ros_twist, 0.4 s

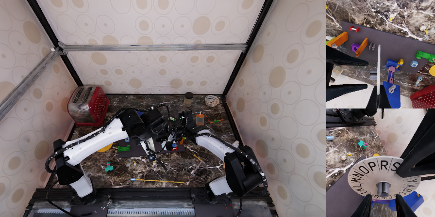R 243 -28 203, -6 95 -31, 45 30 84, 34. L 216 10 240, 29 -11 -95, -27 94 -19, 3. Camera -127 -56 885, 64 -1 -77, -1 -100 0

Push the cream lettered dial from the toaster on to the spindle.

right_twist: {linear: {x: -0.001, y: 0.024, z: -0.007}, angular: {x: 0.00, y: 0.00, z: 0.00}}
right_gripper: {position: 0.035}
left_twist: {linear: {x: 0.000, y: 0.001, z: 0.000}, angular: {x: 0.01, y: 0.00, z: -0.01}}
left_gripper: {position: 0.000}
